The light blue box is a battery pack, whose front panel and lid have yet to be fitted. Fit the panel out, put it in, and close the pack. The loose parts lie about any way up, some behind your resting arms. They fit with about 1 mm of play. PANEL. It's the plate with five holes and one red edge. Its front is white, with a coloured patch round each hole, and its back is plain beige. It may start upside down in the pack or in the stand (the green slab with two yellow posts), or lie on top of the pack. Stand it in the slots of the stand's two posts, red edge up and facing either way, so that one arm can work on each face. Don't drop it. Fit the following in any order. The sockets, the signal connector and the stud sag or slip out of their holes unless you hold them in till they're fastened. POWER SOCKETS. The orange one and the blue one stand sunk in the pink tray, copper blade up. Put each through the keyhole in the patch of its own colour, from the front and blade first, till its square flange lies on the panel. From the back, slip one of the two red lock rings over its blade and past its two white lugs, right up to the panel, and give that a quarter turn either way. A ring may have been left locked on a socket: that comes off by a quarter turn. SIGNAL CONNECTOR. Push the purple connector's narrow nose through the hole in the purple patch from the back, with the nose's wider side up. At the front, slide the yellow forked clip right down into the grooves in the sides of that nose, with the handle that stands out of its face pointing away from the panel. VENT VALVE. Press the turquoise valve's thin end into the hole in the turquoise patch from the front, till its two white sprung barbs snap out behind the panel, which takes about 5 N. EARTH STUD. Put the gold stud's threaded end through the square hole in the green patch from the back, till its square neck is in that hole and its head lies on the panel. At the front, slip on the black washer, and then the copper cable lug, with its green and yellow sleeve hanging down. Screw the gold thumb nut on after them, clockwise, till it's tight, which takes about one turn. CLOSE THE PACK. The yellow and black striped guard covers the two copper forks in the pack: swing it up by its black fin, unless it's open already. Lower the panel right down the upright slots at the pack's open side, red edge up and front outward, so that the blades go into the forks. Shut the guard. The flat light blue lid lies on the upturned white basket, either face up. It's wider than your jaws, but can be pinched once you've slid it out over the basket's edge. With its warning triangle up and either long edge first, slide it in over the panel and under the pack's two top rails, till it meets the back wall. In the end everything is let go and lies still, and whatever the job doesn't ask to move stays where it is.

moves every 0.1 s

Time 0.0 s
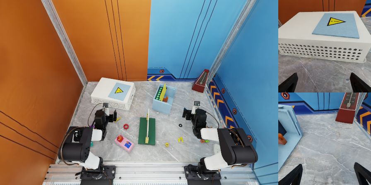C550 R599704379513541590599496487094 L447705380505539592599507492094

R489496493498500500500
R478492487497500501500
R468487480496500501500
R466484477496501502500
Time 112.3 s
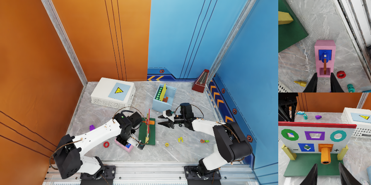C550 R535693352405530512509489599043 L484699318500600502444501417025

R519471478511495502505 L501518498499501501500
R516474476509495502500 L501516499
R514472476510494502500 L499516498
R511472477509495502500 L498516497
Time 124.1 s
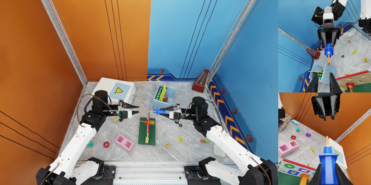C550 R532653342403515519506438579024 L501641338598517514499568426022

R522541487483498499490 L485533499480486506500
R520543487482498499490 L485533499479485506500
R518542486482497499490 L484532499480486506500
R515545486481497499490 L484532500479485506536
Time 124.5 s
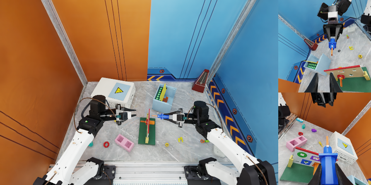C550 R539665341404520518507452587024 L497646337594523524506559419030

R512548487480497499490 L483534500479484506536
R510547488481498499490 L485534499479485506518
R506548489481498499490 L484533499479485506500
R504547489481498499490 L483534499479484506500
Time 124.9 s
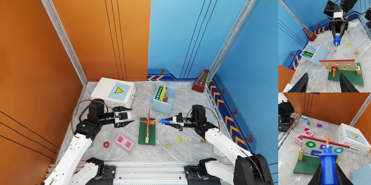C550 R541677340404524515507466594024 L494651336590531532514549414057

R502543490483498500490 L483533498480485506500
R498543491483499500490 L483534497480485506500
R495541492484499501490 L482534497480485506500
R493538494485500501490 L483534497481485505500
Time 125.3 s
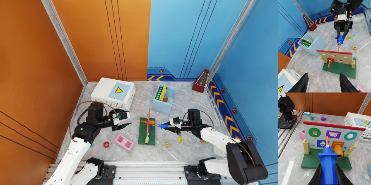C550 R541693339405529510507487599024 L489657336582541540524538411057

R490537494485500500490 L481536497479483506500
R488535496486500500490 L479538496478481507500
R491523497490501500490 L478540495476480507500
R496513497494501501490 L477542493475479508500
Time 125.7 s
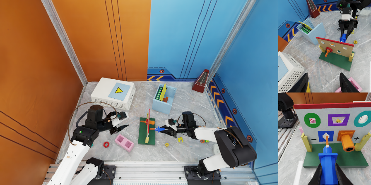C550 R537703339405532506507500600024 L484664335572552546538526411057

R500502497 L476543492474479508500
R501501496 L476543492475478508500
R501504494 L476543491475478508500
R501505493 L476542490475478508500
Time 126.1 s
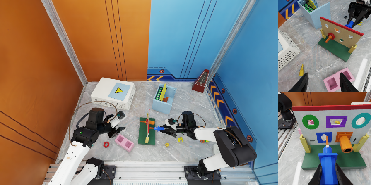C550 R537702339405531508508499600024 L478673335558565548554513417057

R501504493 L476541489476478508500
R501503495 L476541489476478508500
R500501497 L476542488475478508500
R500500498 L475542488475478508500
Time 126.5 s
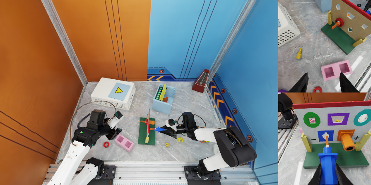C550 R537703339405531507508501600024 L471680333544577546569503428057

R500500498 L475542488475479509500
R500500498 L475542487475479509500
R500500498 L475540486476478509500
L474539486477477509500
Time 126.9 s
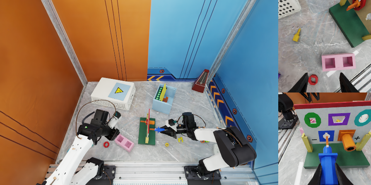C550 R537703338405530507507501600024 L466690332530588535581496442057

L473537485477477509500
L473537485477477509500
L473537484477477509500
L473536482477478509500
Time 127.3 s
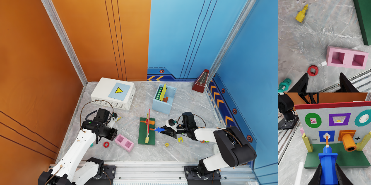C550 R537703338405530506507501600024 L460697331519595525591493458057

L474535482477478509500
L475533482478479508500
L481526482482484507500
L483523482484485506500
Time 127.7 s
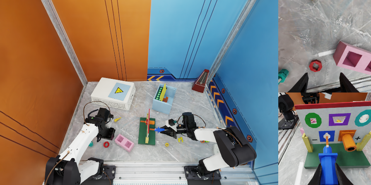C550 R537703338405530506507501600024 L454706330509599511597494478057

L484520482485487506500
L484521482484487506500
L485520482485488505500
L489515482488491504500
